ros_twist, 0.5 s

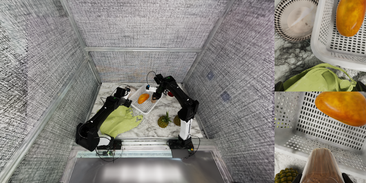R 358 -92 211, 7 26 -96, 92 -39 -4, 49. L 331 174 194, 56 -22 -80, -48 -87 -10, 92. Camera -132 79 882, 64 -1 -77, -1 -100 1

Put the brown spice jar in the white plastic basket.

right_twist: {linear: {x: 0.084, y: 0.011, z: -0.080}, angular: {x: -0.01, y: -0.01, z: -0.15}}
right_gripper: {position: 0.007}
left_twist: {linear: {x: 0.000, y: 0.000, z: 0.000}, angular: {x: 0.00, y: 0.00, z: 0.00}}
left_gripper: {position: 0.093}
